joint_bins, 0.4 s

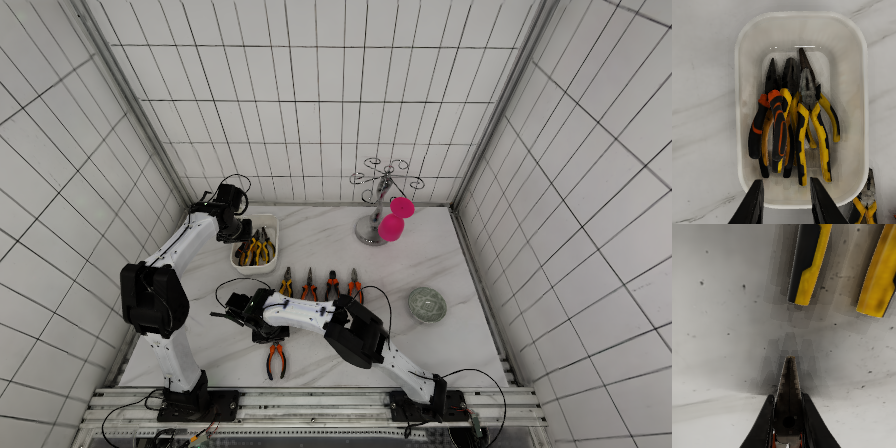R joints 68 136 111 -64 4 60, 182 126 22, 9 2 -100, 15 -99 0, 19. L joints -9 110 98 -54 -5 -13, 458 254 155, 40 3 -92, 8 -100 0, 31. Camera -116 -55 899, 65 0 -76, 0 -100 0

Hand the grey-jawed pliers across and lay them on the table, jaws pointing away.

128 131 132 125 129 128 1 128 128 128 128 129 128 87
